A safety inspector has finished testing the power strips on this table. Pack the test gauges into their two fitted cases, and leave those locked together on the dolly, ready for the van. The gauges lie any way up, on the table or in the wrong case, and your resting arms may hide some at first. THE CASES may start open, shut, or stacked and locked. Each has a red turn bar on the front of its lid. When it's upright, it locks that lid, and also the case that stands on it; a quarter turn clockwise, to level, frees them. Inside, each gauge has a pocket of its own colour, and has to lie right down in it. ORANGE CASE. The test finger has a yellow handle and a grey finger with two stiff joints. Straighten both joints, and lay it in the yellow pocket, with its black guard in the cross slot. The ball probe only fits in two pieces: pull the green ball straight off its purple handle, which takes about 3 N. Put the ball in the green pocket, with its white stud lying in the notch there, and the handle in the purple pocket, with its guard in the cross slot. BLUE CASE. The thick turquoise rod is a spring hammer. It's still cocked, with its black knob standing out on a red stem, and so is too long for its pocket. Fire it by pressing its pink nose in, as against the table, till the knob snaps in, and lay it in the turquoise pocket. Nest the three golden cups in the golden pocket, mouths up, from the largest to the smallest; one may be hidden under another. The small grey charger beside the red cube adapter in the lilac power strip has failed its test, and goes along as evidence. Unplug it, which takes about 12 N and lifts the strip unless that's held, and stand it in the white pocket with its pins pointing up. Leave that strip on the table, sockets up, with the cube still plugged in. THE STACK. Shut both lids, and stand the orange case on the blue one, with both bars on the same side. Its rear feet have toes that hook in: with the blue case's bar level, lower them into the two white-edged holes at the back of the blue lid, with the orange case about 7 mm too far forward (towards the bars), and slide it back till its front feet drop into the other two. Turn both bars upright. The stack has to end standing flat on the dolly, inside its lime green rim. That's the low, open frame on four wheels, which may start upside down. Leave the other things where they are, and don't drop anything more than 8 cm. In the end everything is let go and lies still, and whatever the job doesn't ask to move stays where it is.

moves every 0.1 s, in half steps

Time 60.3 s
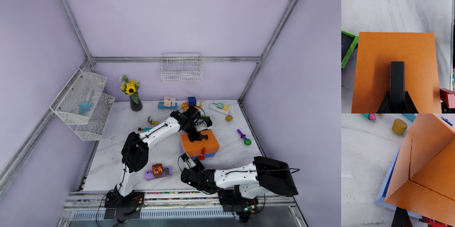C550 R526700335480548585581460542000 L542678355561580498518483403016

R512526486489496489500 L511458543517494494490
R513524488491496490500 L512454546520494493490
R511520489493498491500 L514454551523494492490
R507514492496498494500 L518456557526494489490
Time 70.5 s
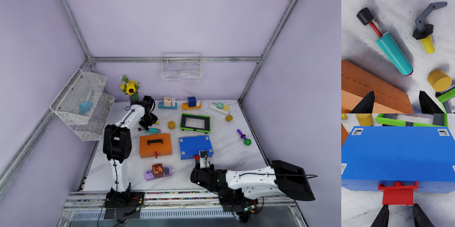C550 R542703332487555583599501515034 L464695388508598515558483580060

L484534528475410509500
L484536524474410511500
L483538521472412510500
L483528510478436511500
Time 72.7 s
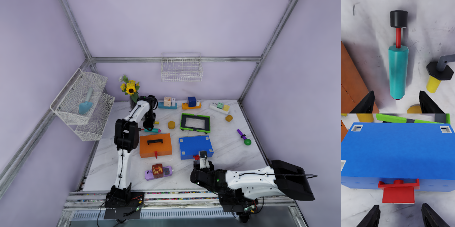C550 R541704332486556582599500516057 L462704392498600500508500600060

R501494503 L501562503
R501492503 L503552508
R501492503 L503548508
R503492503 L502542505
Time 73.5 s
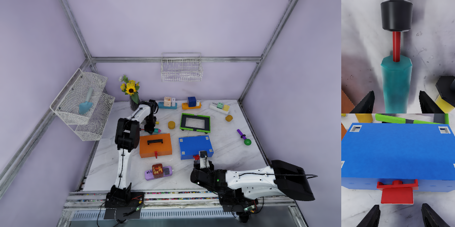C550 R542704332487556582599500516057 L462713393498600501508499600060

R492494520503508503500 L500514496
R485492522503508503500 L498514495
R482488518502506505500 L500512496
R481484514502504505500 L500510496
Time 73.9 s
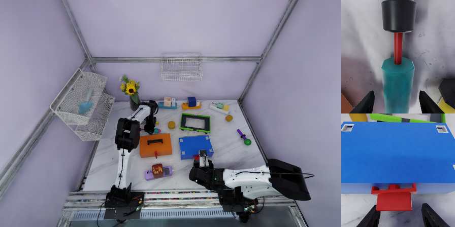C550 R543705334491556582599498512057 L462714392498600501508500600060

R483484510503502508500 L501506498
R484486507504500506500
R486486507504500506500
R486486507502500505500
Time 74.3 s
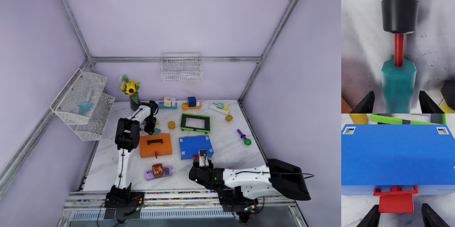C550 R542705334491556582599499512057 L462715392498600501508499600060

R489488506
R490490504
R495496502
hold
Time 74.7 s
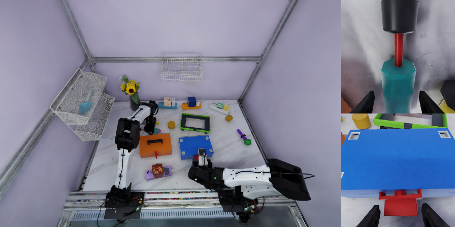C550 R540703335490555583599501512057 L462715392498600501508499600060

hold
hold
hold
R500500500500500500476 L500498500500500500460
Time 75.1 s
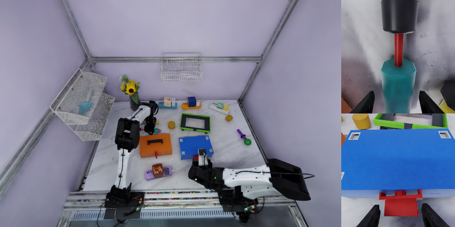C550 R540703335490555583599501512052 L462715392498600501508499600051

R500500500500500500476 L500498500500500500460
R500500500500500500487 L500498500500500500473
R500500500500500500494 L500500500500500500486
R500500500500500500494 L500500500500500500486
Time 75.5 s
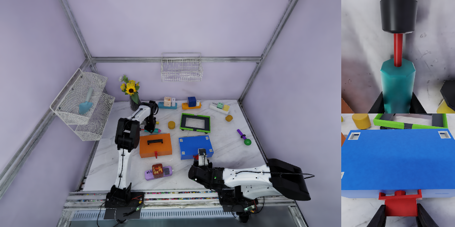C550 R540703335490555583599501512040 L462715392498600501508499600030

R500500500500500500494 L500498500500500500486
R499482502486500498504 L500474500
R500464504471500497500 L501448498
R500450506458500496500 L500424500
R501448503454496496500 L500408504
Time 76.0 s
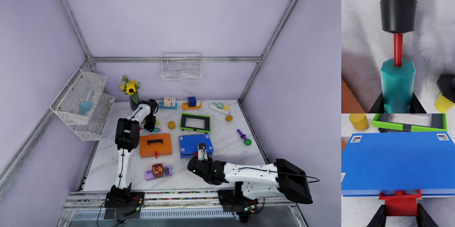C550 R540697338492564576600502509040 L462710392498600500508500600030

R504454500451494493500 L500426500
R505460498447492492500 L498450495
R504462500445490491500 L497470490
R504466500444490490500 L499472497
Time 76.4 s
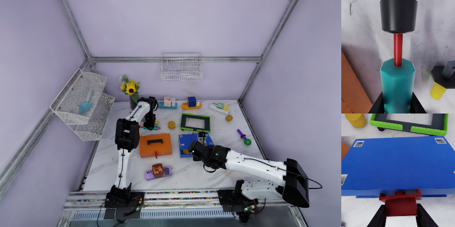C550 R539687342493579560600504507040 L462706392498600498508502600030

R503472499442490489500 L501472503
R503472499441490491500 L502472505
R503486488455490493500 L501472507
R504490484459488494500 L501474507507500499490
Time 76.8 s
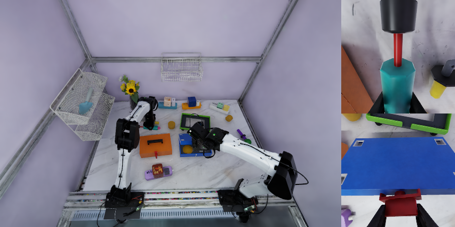C550 R539681347495590543600502507040 L462705392498600498508502600030

R505492483461490495500 L502480505
R501488487458492496500 L501484503
R500496483465492496500 L501490503
R502500479468492498500 L501496503
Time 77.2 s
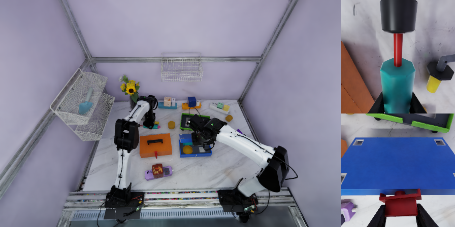C550 R539678350496595531600501508040 L462703392498600500508500600030

R502500479470494499500
R499498482470494499500
R499498482470494499500
R499498480470494499500
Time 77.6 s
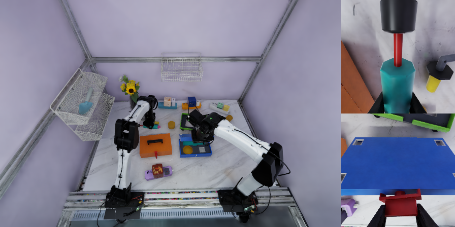C550 R539677352497597524600501508040 L462703392498600501508500600030

R499498480470496501500
R498500478474496500500
R500504474478496502500
R499506471482496501500
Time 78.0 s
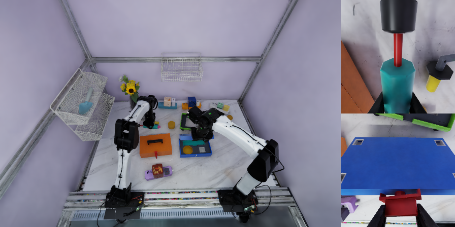C550 R539676353497598519600501509040 L462703392498600501508500600030

R499508471484496502500
R499508471484496502500
R499508471484496502500
R501506472485496500500
R499506476487498501500
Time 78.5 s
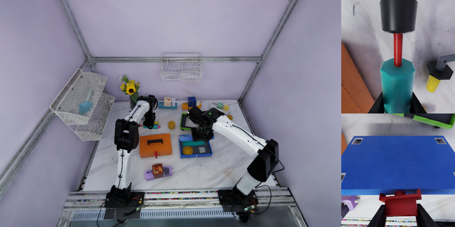C550 R539676352497599516600501510040 L462703392498600501508500600030

R498506480489498500500
R498504488494500500500
R499504493
R500504496
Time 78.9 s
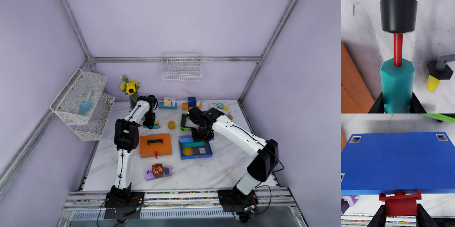C550 R539676350497599513599502510040 L462703392498600501508500600030

R501504498
hold
hold
hold
R500502500500500500516 L474496505502504522490
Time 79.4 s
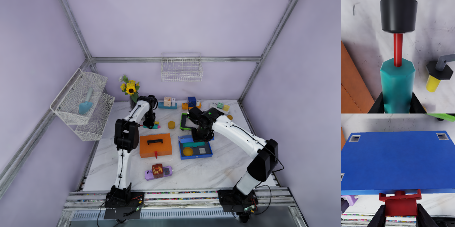C550 R539676350497599512599502510042 L461702393498600501508499600030

R500502500500500500516 L449492509505506545490
R500500504504500500511 L426490513507508568490
R500498511511502500500 L413498506504510580490
R500494511527502502500 L408504504502510585490
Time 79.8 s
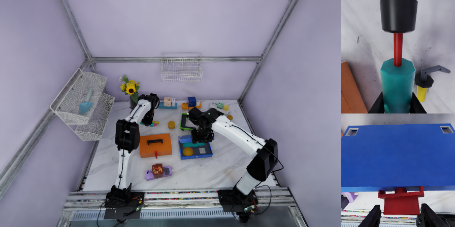C550 R539678348497600509599502510055 L454697396473596510512493599030

R500488511543502505500 L401508505501510589490
R497476512556500506500 L394512505500510591490
R494464521565502509500 L393514504496510594490
R492464531569504511500 L397510508498510594490
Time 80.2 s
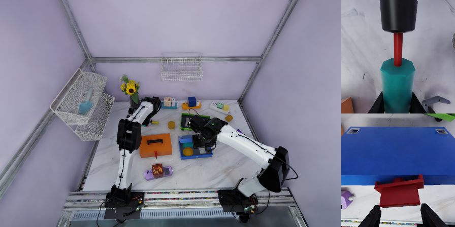C550 R540678345496596527599500513055 L441695397440578515518495598030

R495470535569506511500 L403504515503512594490
R493470538568506513500 L417508512503512588490
R490466539570508513500 L430512513503510579490
R490462541572508514500 L458526509502508559490
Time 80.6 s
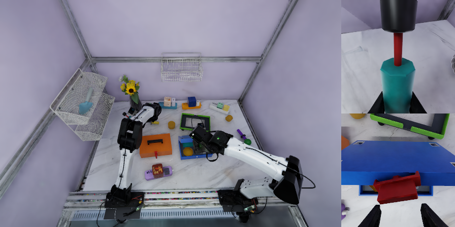C550 R541680345494586550599498514055 L431695399417553520523498597030

R488460540571508516500 L481542505499506540490
R490456539573508517500 L494546498496504526490
R489452539572508519500 L500546496494504519490
R488448534572508519500 L502542490493502517490
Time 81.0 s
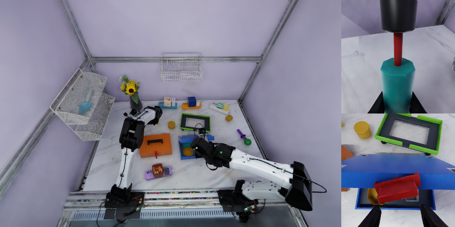C550 R541681346492570571599497515055 L430699400414546522524499597030

R488444534574508519500 L500542489493502517490
R490442530558508517500 L498538488493500517490
R492442529543510515500 L496530490494502515490
R491438527530510517500 L494524489492502514490
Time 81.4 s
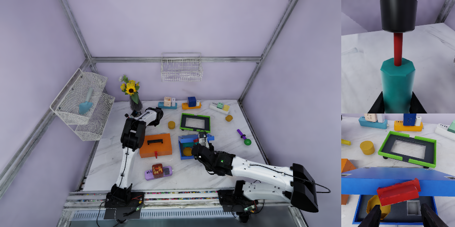C550 R540680348490554584599497514055 L431701400413545522524499597030

R494450519523506514500 L491520490492502514490
R497460514518504509500 L491520490492502514490
R497464512516504509500 L492520488492502514490
R499470508512504507500 L494520489491500511490
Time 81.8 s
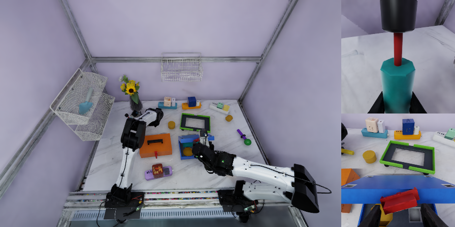C550 R539676350490548587599500512055 L431701400412541523525499597030

R500482504507502505500 L495522491493500508490
R499492502 L495522491492498503490
L497522492493498497490
L495518491493498495490
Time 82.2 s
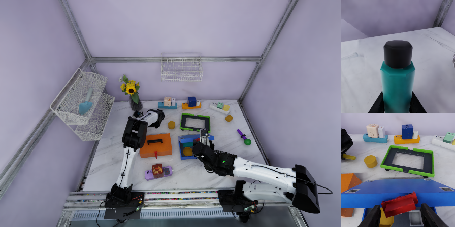C550 R539674350490546588599501511055 L431702400410537524527501596030

L495516491493498495490
L495514491493498495490
L495514491494498493490
L497514492494498493490
L497514492493498495490
L497514492495498496490
L495514491495498496490
L497514492493498495490
L497514492493498495490
L497512492493498495490
L497512492493498495490
L497514492493498495490
L497512492493498495490
L497512492493498495490
R497502501500492494500 L494492493495498496490
R497504503501486487500 L494478493493498495490
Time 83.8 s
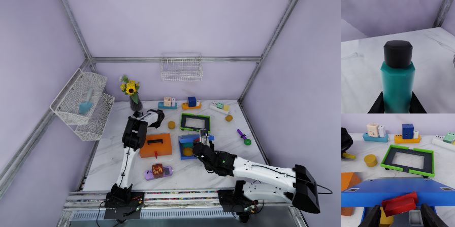C550 R539674350489546588599499513055 L431702399410537524527501596030

R497504503502480484500 L492466493493498495490
R497502503503484488500 L493464495495498496490
R497500503504486491500 L496454498
R495498502505486493500 L500448500
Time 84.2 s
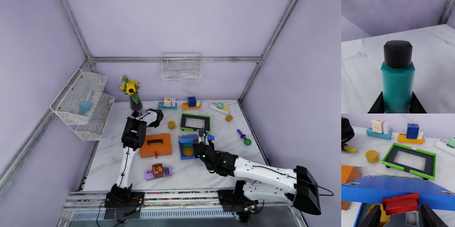C550 R539675350486547587597492521055 L430702398411540521525505597030

R497500503504488495500 L503440503
R498500504504488495500 L503434508506502500490
R496498505504490495500 L503428510509502499490
R496498505504490495500 L503422514513504501490
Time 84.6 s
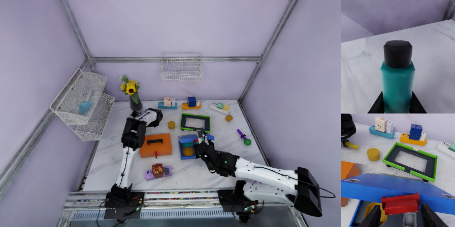C550 R539675350483547586596488526055 L429702396411542518524509597030

R496498505504490495500 L503416519514504503490
R497498503503492497500 L505414519516504504490
R497496503502494501500 L504414521518504503490
R497496503 L504418521521506506490
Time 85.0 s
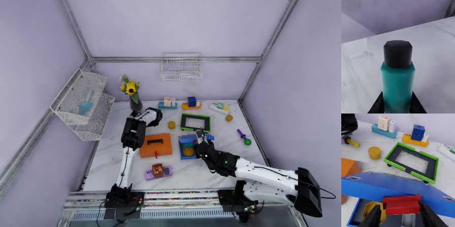C550 R538676351481548586594485529055 L429702396412544516523512596030

R498496504 L505418524523506507490
R498496504 L505418526523506507490
R497496501 L505418526523506507490
L504420523523504507490
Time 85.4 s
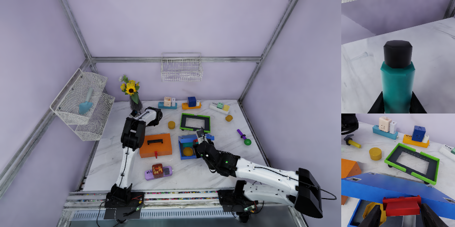C550 R538675351480547586594486530055 L429699396412544517524510597030

L504430521521504506490
L502450516516504509490
L501478507506502507490
hold
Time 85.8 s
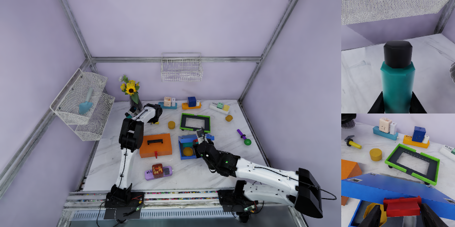C550 R538675351480547586594486530055 L429690399411541522525502597030

L502508501
L501512498
L501514498
L501514498
L501514498
L501514498
L501512498
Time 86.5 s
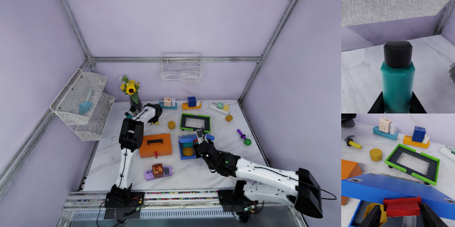C550 R538675351480547586594486530055 L429690399411540522525502597030

L501512498
L501510498
L501508498
hold
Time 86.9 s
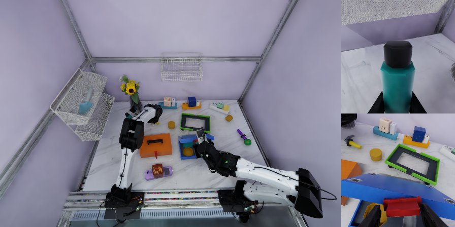C550 R538675351480547586594486530055 L429691399411540521525503597030

hold
hold
R502500501501500498478
R502500501501500498478
R502500501500500500488
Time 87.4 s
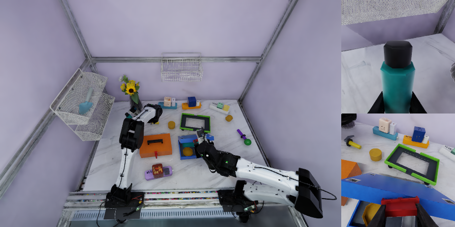C550 R538675351480547586595486530040 L429691399411540521525503597030

R500500500500500500494
R500500500500500500494
R500500500500500500494
R500500500500500500504
hold
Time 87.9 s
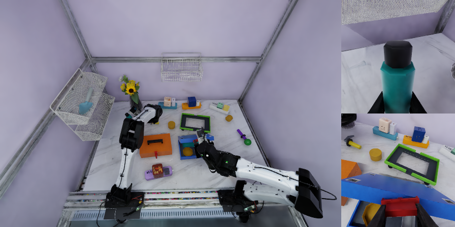C550 R538675351480547586595486530040 L429692399411540521525504597030

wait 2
R499492513486506503500
R498484527474512505500
R495478539463516506500
R495478543458520509500
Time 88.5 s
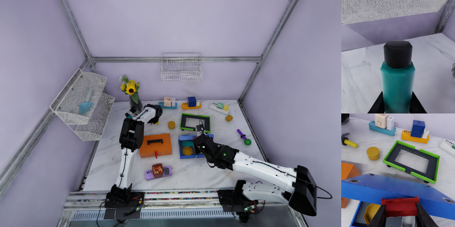C550 R538673356484556581596490526040 L429692399411540521525504597030

R496480542457522511500
R495482539457522511500
R495486539456522508500
R495488539456520508500
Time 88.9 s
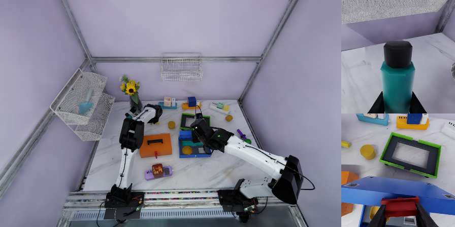C550 R537670363491572568599497516040 L429692399411540521525504597030

R495490543453514505500
R495494543450508501500
R496496526463504500500
R496500520466500499500
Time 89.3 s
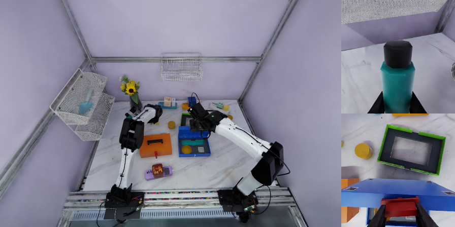C550 R536669371493585553599501511040 L429692399411540521525504597030

R498500514468498498500
R498502521467498497500
R500502515475498498500
R501502509477498497500
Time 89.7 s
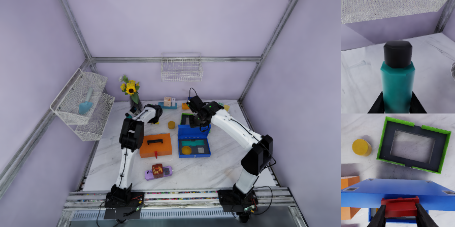C550 R536669375494591541599502510040 L429692399411540521525504597030

R499502508479498498500
R500504511477498497500
R500504511480498496500
R501504507480498496500
